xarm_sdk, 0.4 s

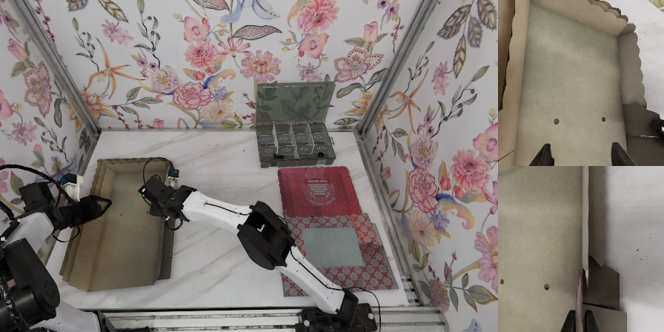R 383 184 67, 49 34 -80, -1 -92 -39, 8. L 375 364 113, 62 -40 -68, 0 -86 51, 46. Camera -108 -28 900, 60 -8 -79, -11 -99 2
right.set_servo_cartesian([382.6, 183.8, 67.5, -154.1, -26.7, -13.0])
right.set_gripper_position(74)
left.set_servo_cartesian([375.1, 363.7, 113.0, 143.3, -32.0, 21.8])
left.set_gripper_position(414)

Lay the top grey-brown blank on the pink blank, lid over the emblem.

right.set_servo_cartesian([381.4, 181.7, 65.5, -154.4, -26.5, -12.8])
right.set_gripper_position(253)
left.set_gripper_position(410)
